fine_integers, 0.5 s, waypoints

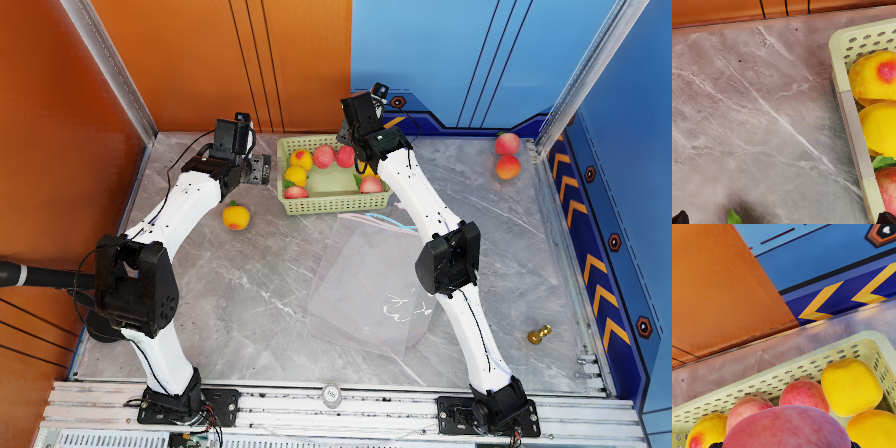R 605 -34 195, 79 9 -61, -15 -93 -33, 52. L 508 227 175, 69 4 -73, -5 -99 -9, 83. Camera -99 -11 933, 51 3 -86, 3 -100 -1
60504,-3388,19468,-25928,4186,-12397,5182,50764,22667,17454,-28534,1177,-11343,8253

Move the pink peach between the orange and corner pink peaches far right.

64853,-17448,18348,-26768,4628,-14472,4739,52056,9267,15356,-26008,1375,-9196,8214
